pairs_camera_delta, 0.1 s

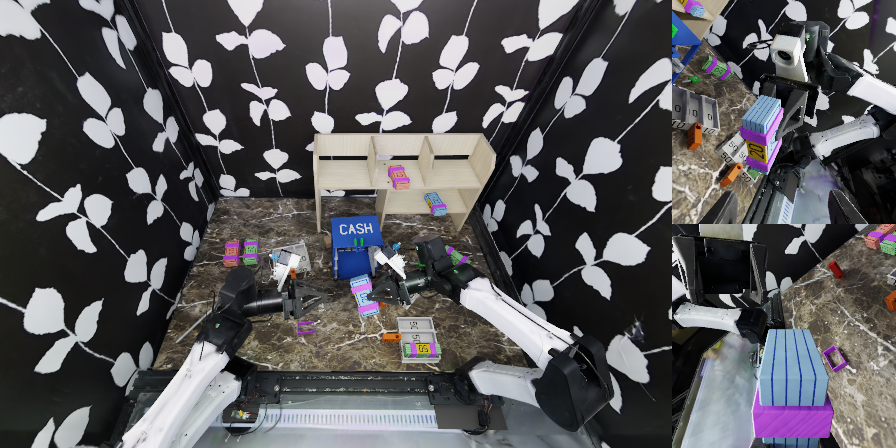R 92 181 707, -94 31 15, 9 -19 98, 26. L -40 167 657, 97 -9 21, 21 4 -98, 56. Camera 883, 1 -64 -77

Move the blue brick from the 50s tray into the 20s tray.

R: position x=-18 y=-24 z=-34 rotation rx=-0.3 ry=-8.5 rz=+8.5 grip=-16 | L: position x=+2 y=-8 z=-20 rotation rx=+0.6 ry=+3.6 rz=-0.1 grip=+1
